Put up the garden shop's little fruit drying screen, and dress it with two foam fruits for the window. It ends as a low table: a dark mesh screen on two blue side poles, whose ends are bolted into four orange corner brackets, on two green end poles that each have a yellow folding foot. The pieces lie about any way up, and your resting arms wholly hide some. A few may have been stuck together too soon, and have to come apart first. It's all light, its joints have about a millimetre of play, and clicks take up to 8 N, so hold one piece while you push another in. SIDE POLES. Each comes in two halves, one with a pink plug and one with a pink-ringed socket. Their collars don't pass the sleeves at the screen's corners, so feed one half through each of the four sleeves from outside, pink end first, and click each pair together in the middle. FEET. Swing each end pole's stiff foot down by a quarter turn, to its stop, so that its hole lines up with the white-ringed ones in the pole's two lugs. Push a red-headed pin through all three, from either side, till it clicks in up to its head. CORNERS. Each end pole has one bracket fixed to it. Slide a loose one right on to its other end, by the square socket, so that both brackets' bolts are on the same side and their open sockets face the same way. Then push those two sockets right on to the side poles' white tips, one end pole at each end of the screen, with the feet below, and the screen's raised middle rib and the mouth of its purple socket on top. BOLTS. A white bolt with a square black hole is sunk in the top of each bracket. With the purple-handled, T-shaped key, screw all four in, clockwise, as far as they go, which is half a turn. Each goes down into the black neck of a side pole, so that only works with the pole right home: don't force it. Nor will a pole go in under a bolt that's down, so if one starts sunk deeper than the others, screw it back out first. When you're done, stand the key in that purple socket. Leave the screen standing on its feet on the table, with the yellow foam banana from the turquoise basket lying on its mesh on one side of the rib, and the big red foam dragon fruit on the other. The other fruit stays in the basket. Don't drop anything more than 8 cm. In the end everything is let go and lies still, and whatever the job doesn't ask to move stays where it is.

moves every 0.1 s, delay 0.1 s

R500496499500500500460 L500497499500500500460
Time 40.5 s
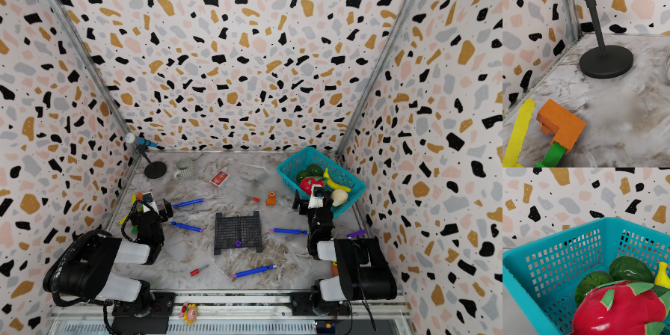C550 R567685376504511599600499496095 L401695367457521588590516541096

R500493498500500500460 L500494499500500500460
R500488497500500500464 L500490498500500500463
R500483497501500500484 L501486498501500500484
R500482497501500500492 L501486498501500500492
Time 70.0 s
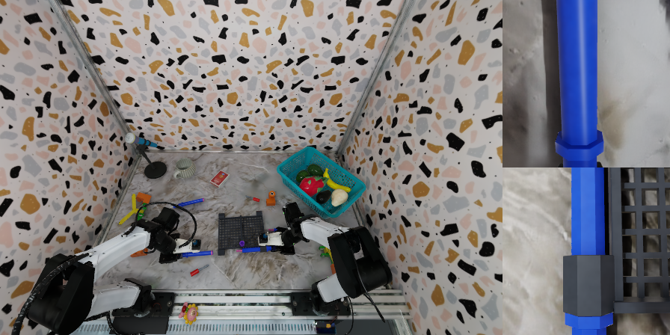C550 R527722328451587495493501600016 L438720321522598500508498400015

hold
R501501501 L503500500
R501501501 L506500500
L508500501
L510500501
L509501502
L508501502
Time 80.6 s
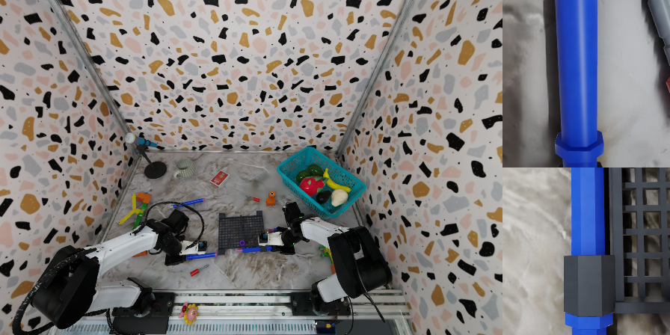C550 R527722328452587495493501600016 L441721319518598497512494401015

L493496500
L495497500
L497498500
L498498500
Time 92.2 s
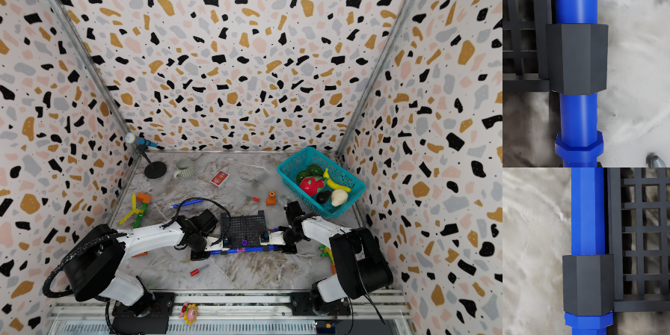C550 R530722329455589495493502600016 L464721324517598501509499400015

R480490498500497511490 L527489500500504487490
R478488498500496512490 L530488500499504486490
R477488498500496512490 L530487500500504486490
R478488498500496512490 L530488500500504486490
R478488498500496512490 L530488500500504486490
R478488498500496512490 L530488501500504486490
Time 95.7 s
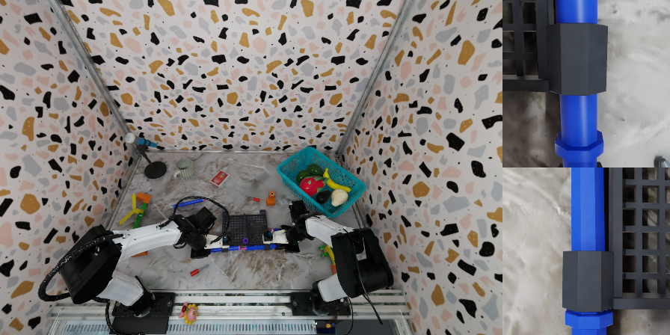C550 R531720330451587496492500600016 L465719325523597502508501400015

R503502499 L495502495
R503502499 L496501497
R503502499 L497500498
R502502498 L498500498
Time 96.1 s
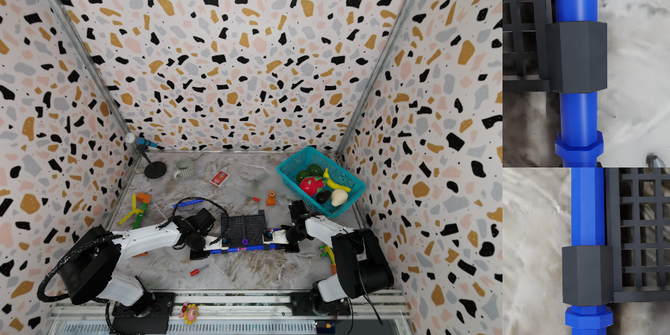C550 R532720330452587496492500600016 L464720324523597501507499400015

R501501498 L498501499
hold
hold
hold
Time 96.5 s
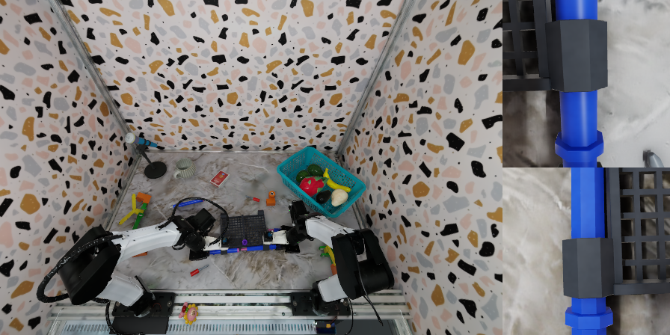C550 R532721330452588496492500600016 L464720323522597501507499400015

hold
L501500501
R499500500
R497500500 L502500501
R496499500 L503499501
R494500499 L504499502
R493500500 L506500502
R492500501 L508500503
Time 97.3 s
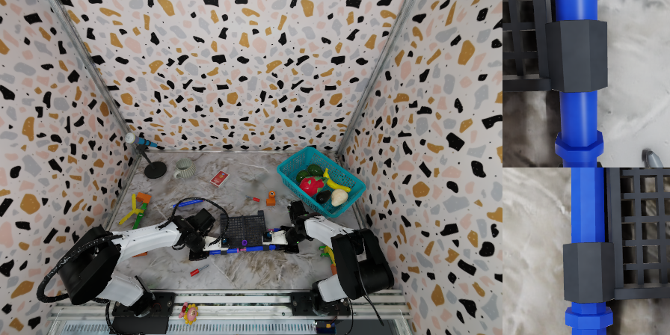C550 R531721329453588495492501600016 L464720323522598500507498400015

R492501501 L509500503
R492501502 L510500504
R491500502 L512500505
R490498503501500503490 L516497506502499497490
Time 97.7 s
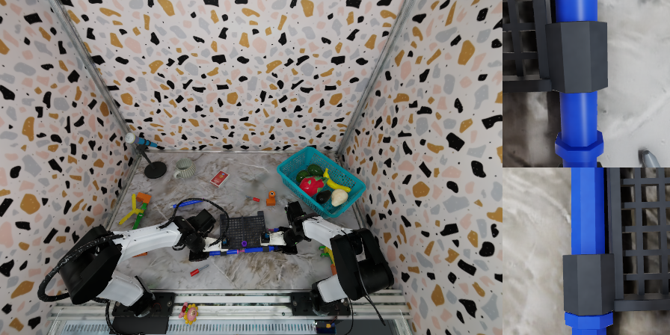C550 R530721328454589495493502600016 L463721322520598499507498400015

R489496503501499505490 L519495506502500496490
R487494503501499506490 L522493507502500494490
R485493503501498508490 L524491507502501492490
R483491503501498509490 L527490508502501491490
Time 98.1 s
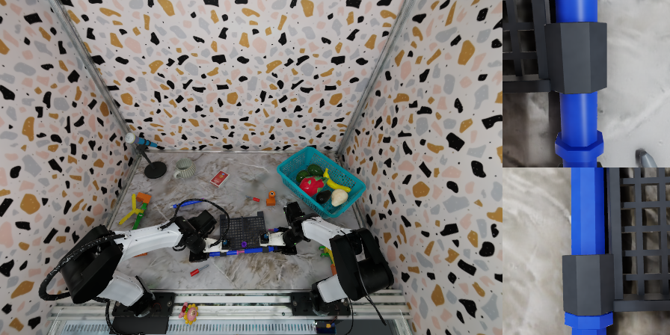C550 R530721328455589494493503600016 L463721322519598499508497400015

R481490503501497510490 L530488508502502489490
R479489502501497512490 L532487508502502488490
R479489503501497512490 L533487508502502488490
R479489503501497512490 L533487509502502488490
R479489503501497512490 L533487509502502488490
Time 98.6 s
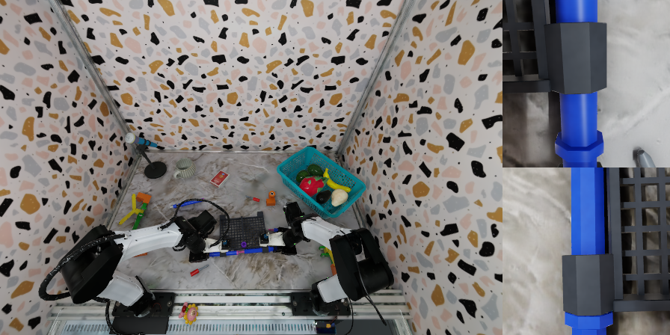C550 R529721327455589494492503600016 L463721321519598498508497400015

R479489503501497512490 L533487509502503488490
R479489503501497512490 L533487509502503488490
R480489503501497512490 L533487509502502487490
R480489503501497512490 L533488510503502487490
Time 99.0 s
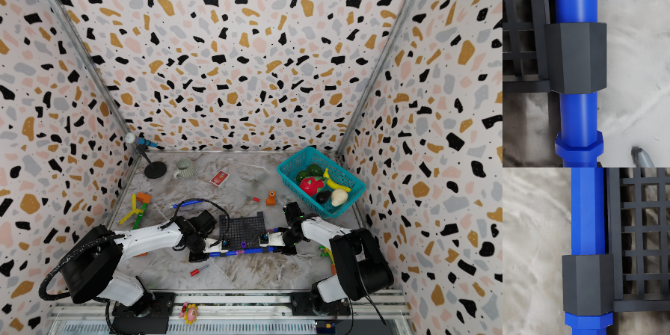C550 R529721327455589494492503600016 L463721321518598498508497400015

R480489503501497512490 L533488510503502487490
R480489503501497512490 L533488510503502487490
R489491504501498509490 L524490510503502490490
R496493505501499507490 L517492510503501492490
R502495506502499505490 L512494510503501494490
R505496505502499503490 L507496510503500495490
R507498505502499502490 L503497508503500497490
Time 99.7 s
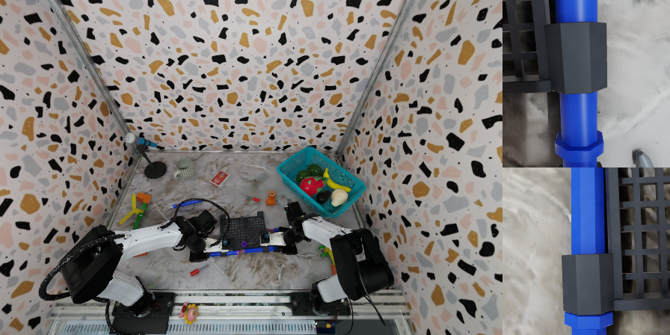C550 R531721328454588495493502600016 L464720322521598499507498400015

R505498504 L501497506502499498490
R506498503 L497498504
R507498502 L494499503
R505498502 L495499503
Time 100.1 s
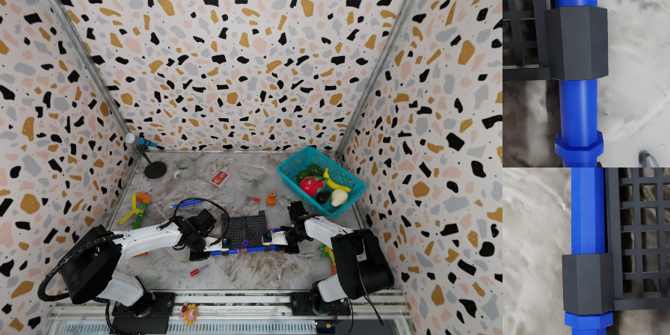C550 R533721329453588496493501600016 L463720323521598500508498400015

R504498501 L497499503
R503498501 L498499502
R501498501 L500499502
R498498500 L502499502
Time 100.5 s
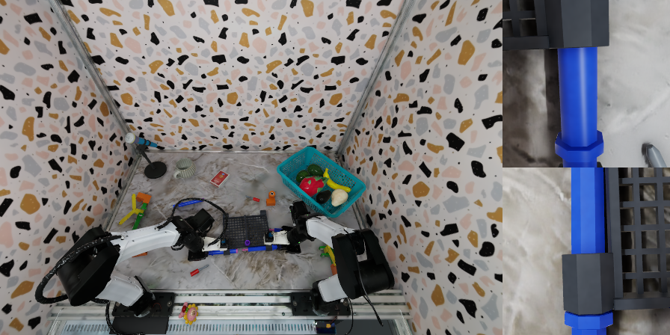C550 R533721329453588496493500600016 L462720323521598500507499400015

R496498500 L504499502
R494498501 L506499502
R495498501 L506499502
R496498501 L506499503
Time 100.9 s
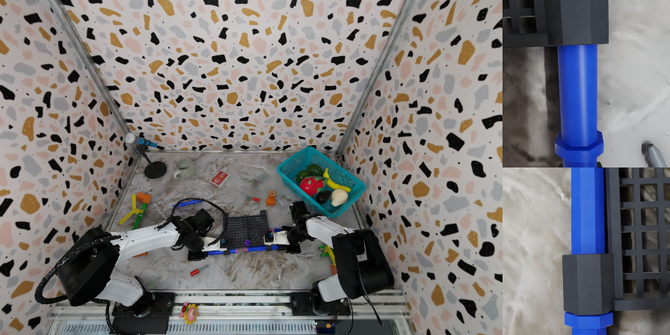C550 R533721329453588496492501600016 L462720323521598500507499400015

R497498502 L506499503
R497498502 L506499503
R497498502 L506499503
R497498502 L506499503
R498498502 L505499503
R498499502 L505498504
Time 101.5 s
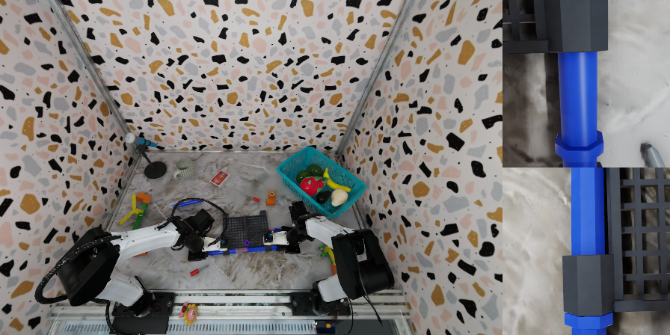C550 R533721329453588496492501600016 L463720323521598500508498400015

R498499502 L505498504
R498499502 L504498504
R499499502 L503498503
R499499501 L502499502
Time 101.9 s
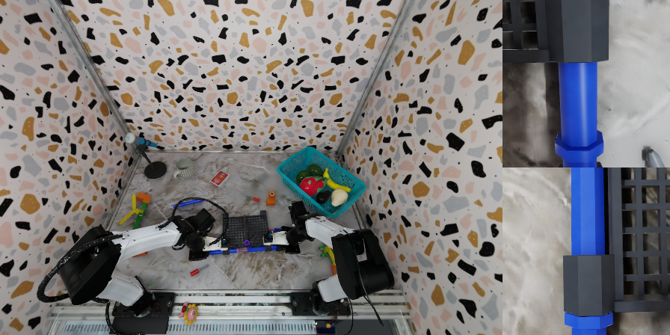C550 R532721329453588496492501600016 L463720323521598500508498400015

R499499501 L501499502
hold
hold
hold
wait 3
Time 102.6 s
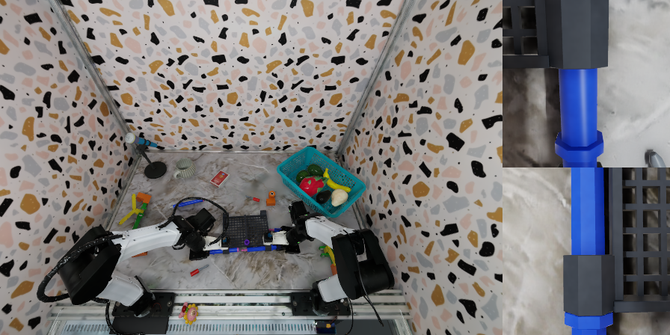C550 R532721329452588496492500600016 L464720324522598501508499400015

hold
R499499500 L500501500
R499498500 L500502500500501501490
R498498500 L501501500
R496498500 L502501500
R494499499 L503501499
R493500499 L503502498
R494501499 L504502498
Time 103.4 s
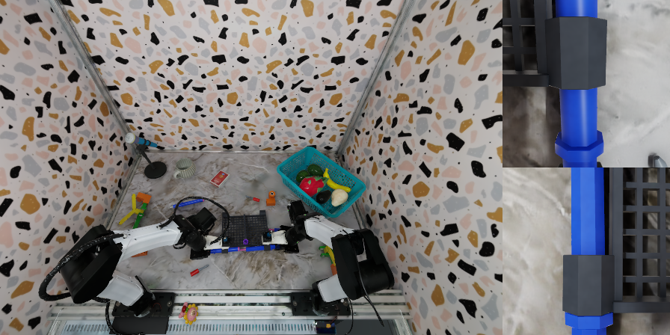C550 R531720329453588495492501600016 L464720324522598501508499400015

R493501500 L505502499
R491500500 L507502499
R489500501 L509501500
R487498501500500505490 L512498500
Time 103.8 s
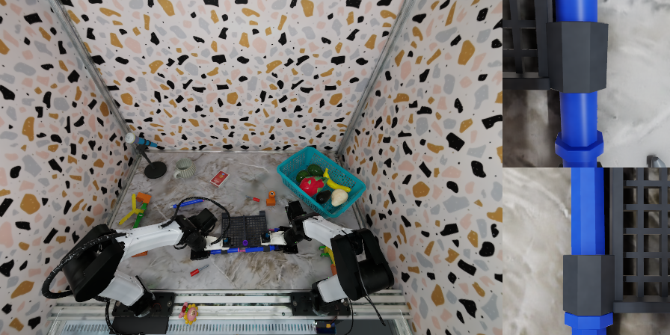C550 R530721328456590495493502600016 L464721324519598500508498400015

R486496502501499507490 L515496501501501496490
R484494502501499508490 L518494501501502494490
R482493501501498510490 L521493501501503492490
R480492501501498511490 L523492502501503490490
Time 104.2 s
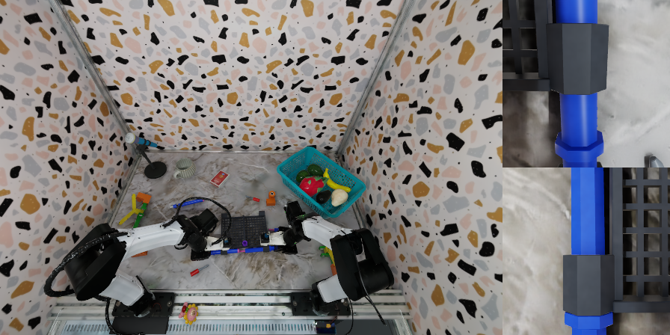C550 R530721328456590495493502600016 L464721323518598499509498400015

R479490501501497512490 L526490502501504489490
R477489500500497513490 L529489502501504488490
R477489501500497514490 L530489502501504488490
R477489501500497513490 L530489502502504487490
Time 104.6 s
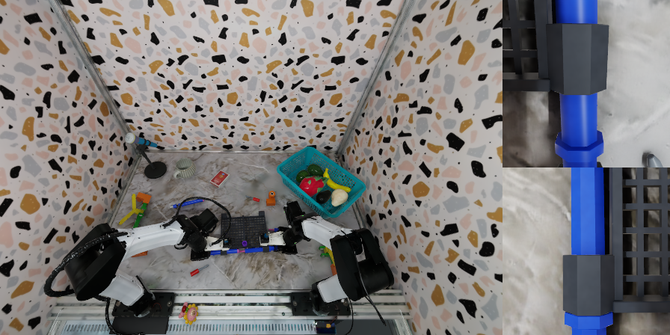C550 R530721328456590495493502600016 L464721323517599499509497400015

R477489501501497513490 L530490503502504487490
R477489501501497513490 L530490503502504487490
R477489501501497513490 L530490503502504487490
R477489501501497513490 L530490503502504487490
R477489501501497513490 L530490503502504487490
R477489501501497513490 L530490503502504487490
R478489501501497513490 L530490504502504487490
R478489501501497513490 L530490504502504487490
R478489501501497513490 L530490504502504487490
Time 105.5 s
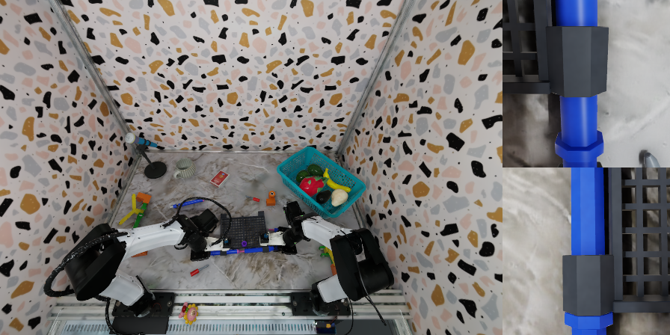C550 R530721328455589494493503600016 L464721323517599499509497400015

R488492503501498510490 L521492504503503489490
R495495504501499508490 L514493504503503491490
R501497504502499506490 L509495504503502493490
R505499504502499503490 L502496503503501496490
R511503502501500499490 L492499501
R510503501 L491500499501501501490
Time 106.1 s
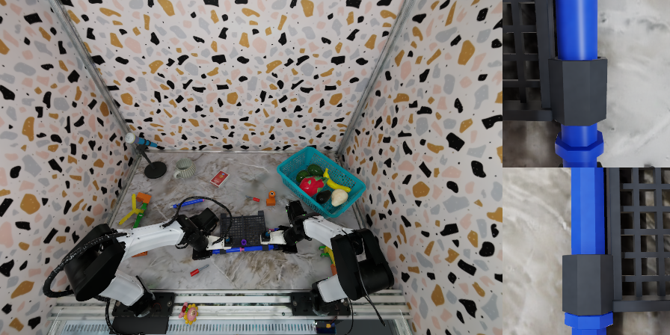C550 R530720329450587495493501600016 L467719324522597501508499400015

R511504500 L487501497
R513504500 L485502496
R512504499 L485502495
R511505498500499497490 L486503494
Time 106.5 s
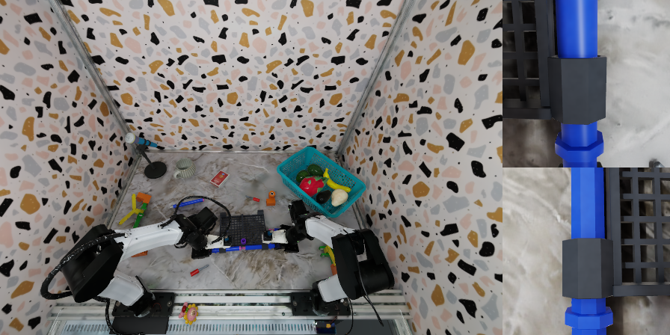C550 R531719330449586496493500600016 L465719325523597502508500400015

R509505498500499497490 L487503493
R507505497499499497490 L489504493
R504505497499500497490 L491504493
R502505497499500497490 L493504493499501503490
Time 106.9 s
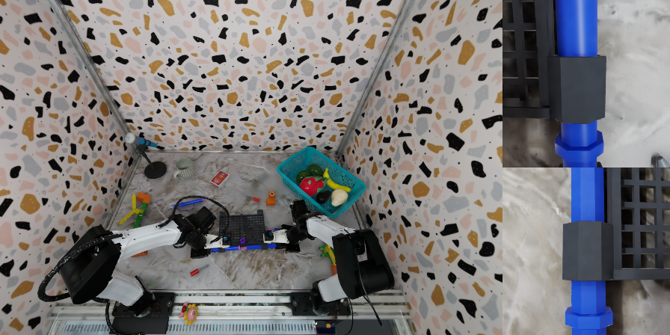C550 R532719330449586497492499600016 L465719325523597502508500400015

R500505497499500497490 L495504493499501503490
R501505497499500497490 L495504493
R502505497499500497490 L494504494
R503505497499501497490 L495504495
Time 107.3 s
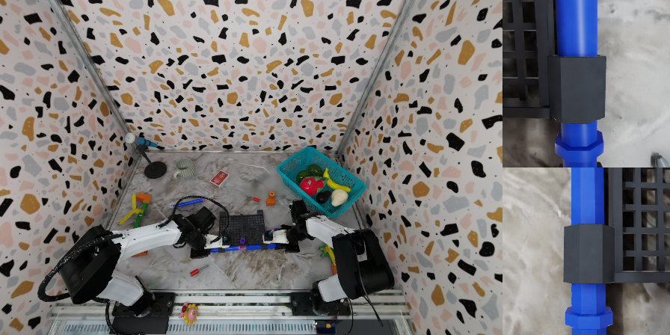C550 R531719330450586496492500600016 L465719325523597502508500400015

R503505497499501497490 L495504495
R503505497499500497490 L495504495
R504505498499500497490 L495504495
R504504498 L495504495
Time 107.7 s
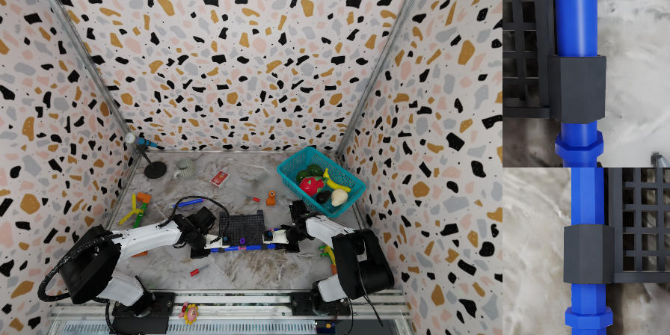C550 R531720330450587496492500600016 L465719325523597502508501400015

R503504498 L495504495
R503504498 L495504495
R503504498 L495503496
R502503498 L496502498
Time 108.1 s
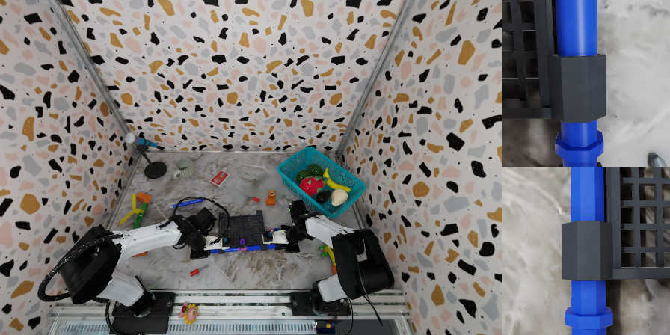C550 R532720330452587496492500600016 L464720324522598501507500400015

R502502498 L497500499
R501501498 L498500499
hold
hold
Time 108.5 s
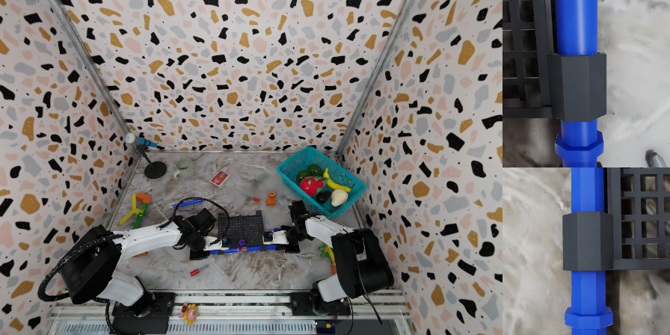C550 R532721329452588495492501600016 L464720324521598501507500400015

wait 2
R499500501 L501498501
R498500501 L502498501500500499490
R497500501 L503497502
R495500500 L504497502
R493500500 L506497502
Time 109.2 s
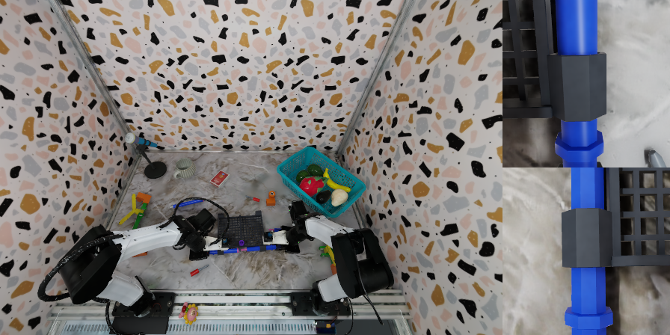C550 R531721329452588495492501600016 L464720323520598501507499400015

R493500500 L508498502
R493501501 L509498502
R493501501 L510498503
R492501501 L510498505
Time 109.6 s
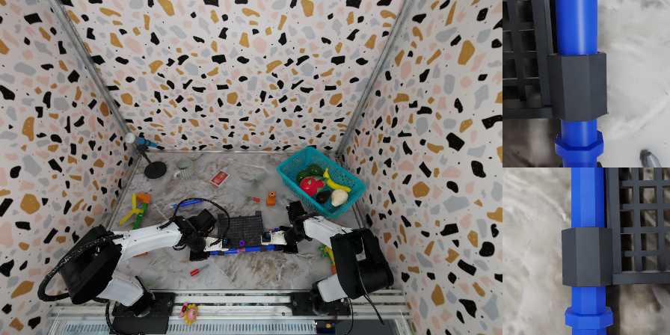C550 R530721329453588495492501600016 L464720323519598500507499400015

R491501501 L513498505
R490498501501500503490 L516496506501500496490
R489496502501499505490 L520494507501501494490
R487494502501499506490 L523492507501501492490
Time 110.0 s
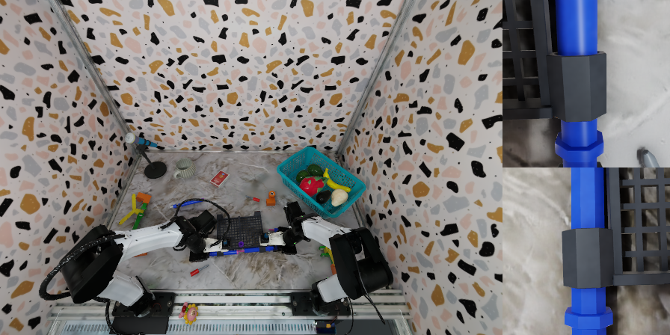C550 R529722328454589495493502600016 L463721322518598500508498400015

R485493501501498507490 L525490507501502491490
R483492501501498509490 L528489507501502490490
R481490501501497510490 L531487508501503488490
R480489501501497511490 L534486508501504487490
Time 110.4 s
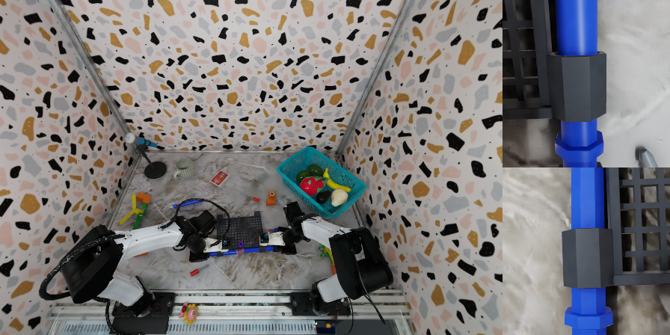C550 R529722328454589495493502600016 L463720322517599499509498400015

R480489501501497511490 L534486508502504486490
R480489501500497511490 L534487508502504486490
R480489501500497511490 L535487509502504486490
R480489501500497511490 L535487509502504486490
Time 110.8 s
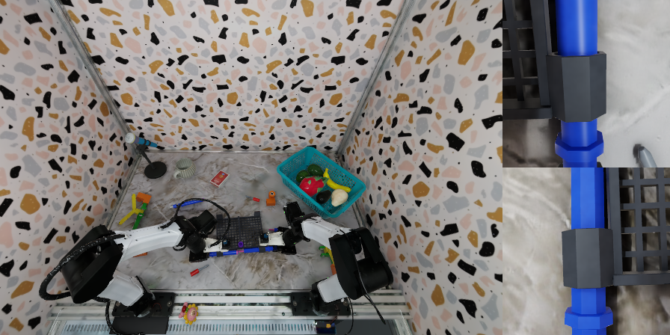C550 R529721328454589495492502600016 L463720322517599499509497400015

R480489501500497511490 L535487509502503486490
R480489501500497511490 L535487509502503486490
R480489501501497511490 L535487509502504486490
R480489501500497511490 L535487509502504486490
R480489501500497511490 L535487509502504486490
R490491502501498509490 L526490509502503489490
R497493503501499506490 L519493509502502491490
R503494504501499505490 L513494509503502492490
R506495503501499503490 L508496509503501494490
R507496502501499501490 L503498507502501496490
R504497501 L501499504501501497490
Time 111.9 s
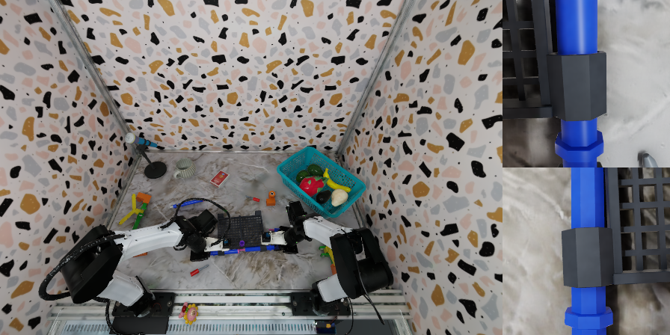C550 R531721329453588496493501600016 L464720323519598501508499400015

R505497501 L498499503
R507497502 L496498503
R506497502 L497498503
R504497502 L498498502
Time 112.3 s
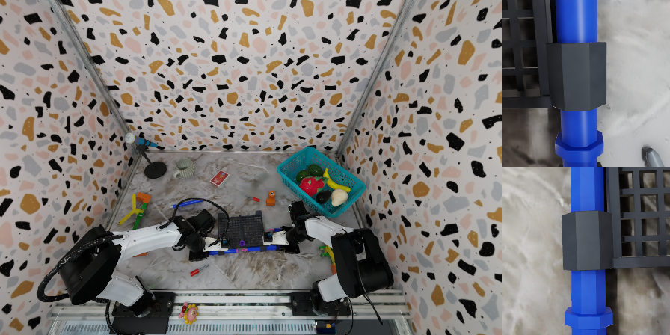C550 R533721329453588496494501600016 L462720323519598501508500400015

R502497501 L500499502
R500496501 L502499502
R498496501 L504499502
R495496501 L507498502
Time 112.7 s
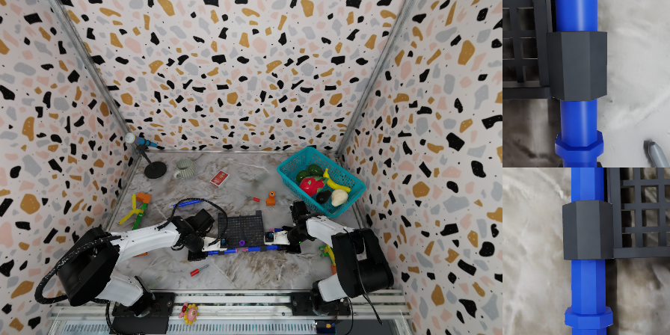C550 R533721329453588496493501600016 L462720323519598501508500400015

R493496501 L509499502
R494496502 L508498502
R495496502 L508499503
R497496503 L508498503
R497496503 L508498503
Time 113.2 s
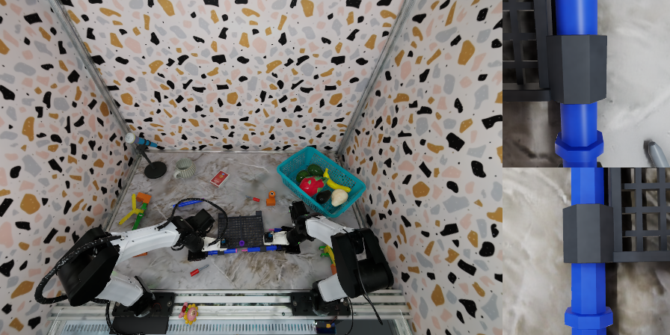C550 R533721329453588495493502600016 L462720323519598501508500400015

R497496503 L508498503
R497496503 L508498503
R497496503 L508498503
R498496503 L507498503
R498497504 L506498504
R498497503 L504498503
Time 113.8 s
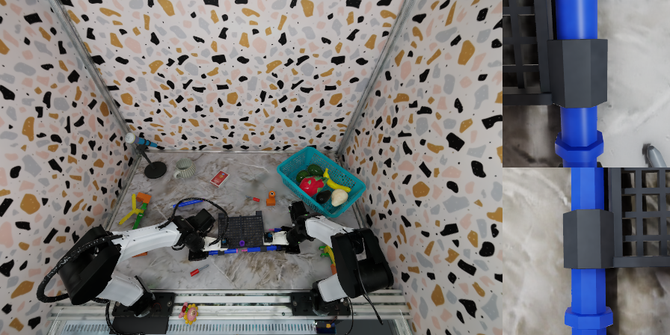C550 R532721329453588495492501600016 L463720323521598501508499400015

R499498502 L503499502
R499498501
hold
hold
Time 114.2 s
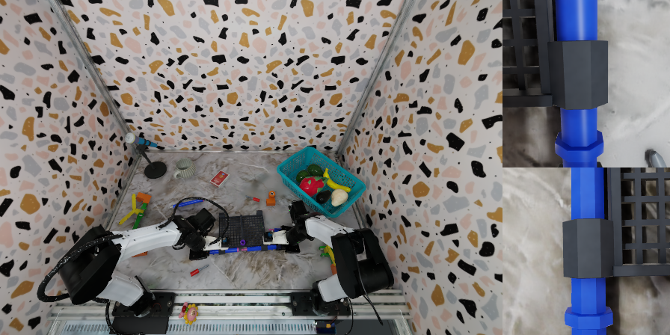C550 R532721329453588496492501600016 L464720324522598501508499400015

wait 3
R499499499 L500501500
R499498499 L500503500500500502490
R497498499 L501502500
R496498498 L501501501
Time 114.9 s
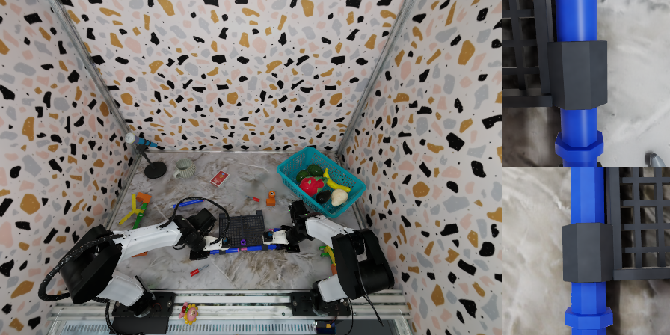C550 R532720330452588496492500600016 L464720324521598500507499400015

R494499498 L501500502
R494500498 L501501502
R493501499 L502502501
R493501500 L503502501
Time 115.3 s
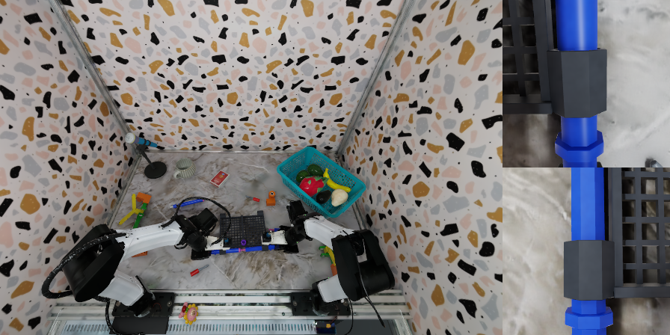C550 R530720328452588495491501600016 L466720324521598500506499400015

R493501500 L503501501
R494501501 L502501501
R493500501 L503500501500499500490
R491498502500500502490 L506498502501499498490
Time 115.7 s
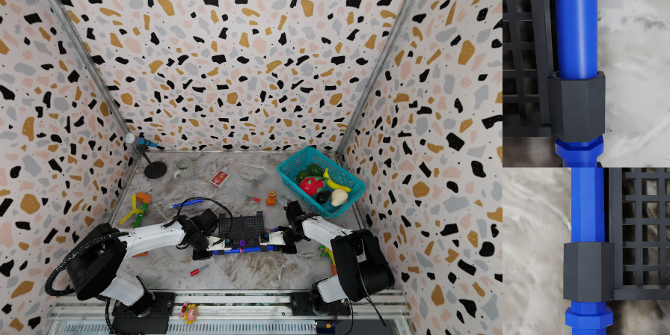C550 R529720328453588495492502600016 L466721323520598500507498400015

R490497502501499504490 L509496502501500497490
R489495502501498506490 L512494503501500495490
R486494502501498507490 L515493503501501494490
R484492501501498509490 L518492503501501492490
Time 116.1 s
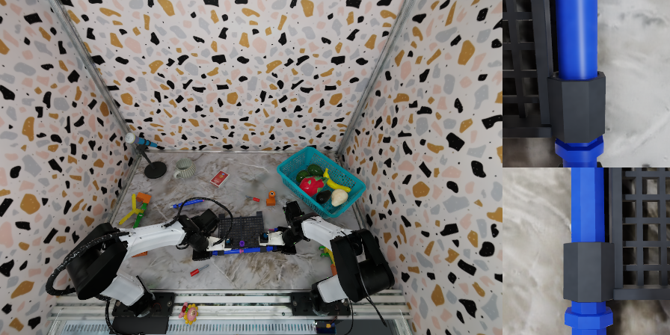C550 R529720328454589494492503600016 L466721323520598499507498400015

R482491501501497510490 L520490503501502491490
R483491501501497510490 L521490504502502491490
R483491502501497510490 L521490504502502491490
R483491502501497510490 L521491504502502491490
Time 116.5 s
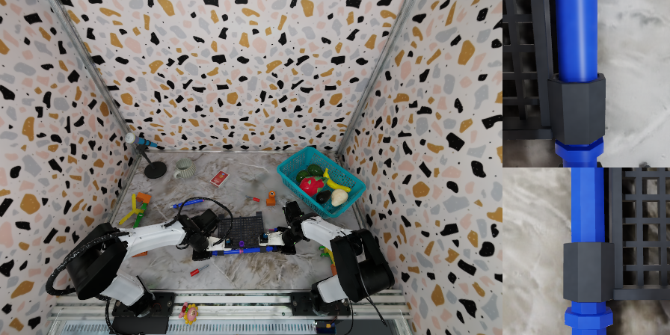C550 R528720327453588494492503600016 L466720323520598499507497400015

R483491502501497509490 L520491504502502491490
R485492502501498509490 L518492504501501491490
R486493503501498508490 L516493504501501492490
R486493503501498508490 L516493504501501492490
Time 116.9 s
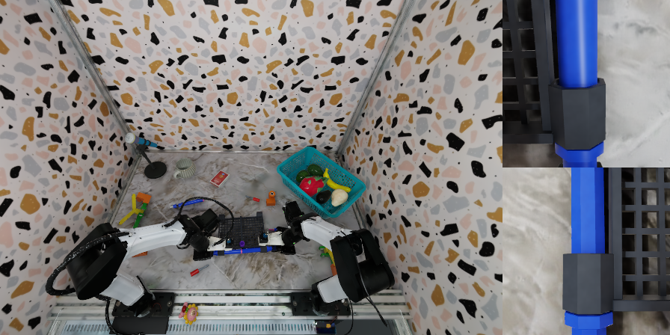C550 R528720327452588494492503600016 L467720323521598499507498400015

R486493503501498508490 L516493504501501492490
R486493503501498508490 L516493504501501492490
R491497503501499505490 L511496505502500495490
R494500504502499503490 L506498505502500497490
R497502505502500502490 L503499505502499498490
R499504505502500500490 L501500505502499499490
R501506505502501499490 L498502505502498500490
R502506506 L497502505
R504507506502501498490 L495503505502498502490
R506509506502501496490 L492505505502498503490
R507509505502502496490 L491505504502498504490
R507509505502502496490 L491505504502498504490
R507509504501502496490 L491505503502498503490
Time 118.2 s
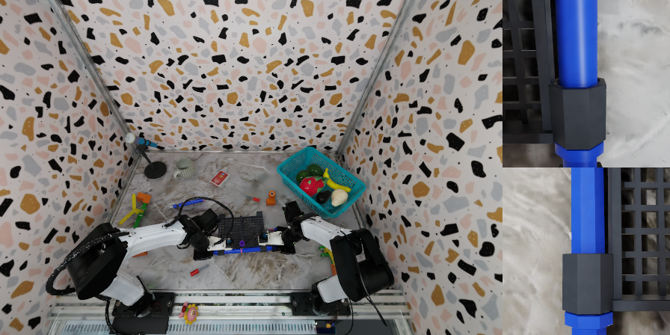C550 R528720328452588495492502600016 L467720324520598500507499400015

R507509503501502496490 L491505502501498503490
R507509503501502496490 L491505502501498503490
R507509503501502496490 L491505502501498503490
R507508501500501496490 L491505500500499503490
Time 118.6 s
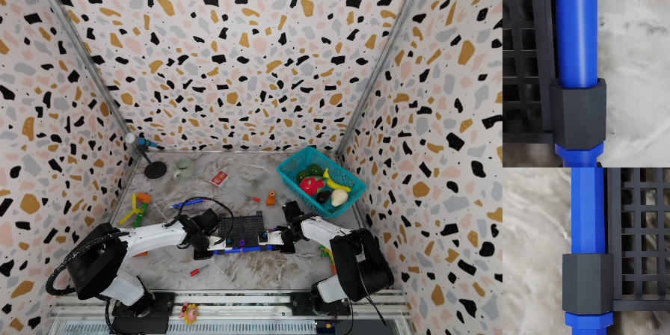C550 R527720329452588496492500600016 L467720325520598502507500400015

R507508499499501496490 L492505498
R507507498499501496490 L493504497
R507506497499501496490 L493503497
R507505497499501496490 L493502496499500503490
